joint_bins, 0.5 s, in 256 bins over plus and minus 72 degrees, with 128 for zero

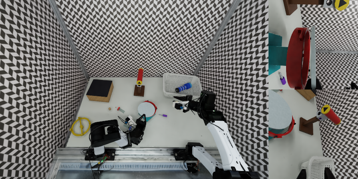R joints -3 53 52 -33 -43 -85, 278 -200 271, 64 65 -42, 61 -9 79, 27. L joints -74 103 23 76 -53 -94, 229 -1 129, 93 -36 -6, 7 1 100, 5. Camera -118 68 881, 62 0 -79, 0 -100 0

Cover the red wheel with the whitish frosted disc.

128 128 128 128 128 128 74 128 128 128 128 128 128 0
